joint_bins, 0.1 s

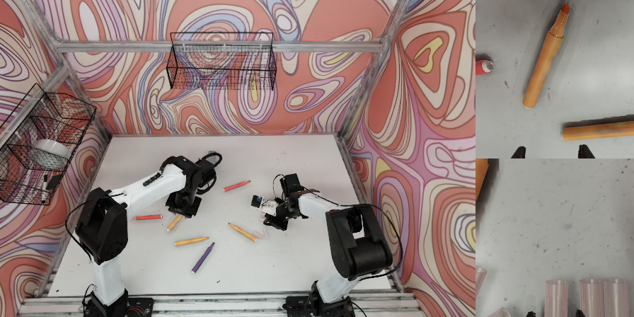R joints 13 94 47 -27 -25 -57, 286 -167 23, 14 47 -87, 96 -29 0, 27. L joints -38 111 89 -79 -13 -25, 277 138 96, -1 28 -96, -23 -93 -27, 33. Camera -120 -54 878, 63 -1 -77, -1 -100 0

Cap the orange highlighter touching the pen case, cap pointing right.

129 128 126 130 128 129 72 123 130 133 127 132 154 101
